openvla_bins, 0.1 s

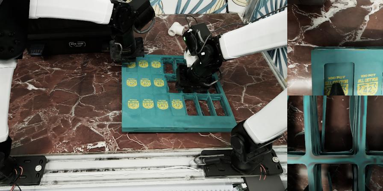R 140 -31 713, -17 33 93, 99 5 16, 50. L -46 -117 726, 6 31 95, 99 -11 -2, 0. Camera 563, 1 -62 -78

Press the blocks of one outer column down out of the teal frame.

128 128 128 128 128 129 19 128 128 128 128 129 128 0
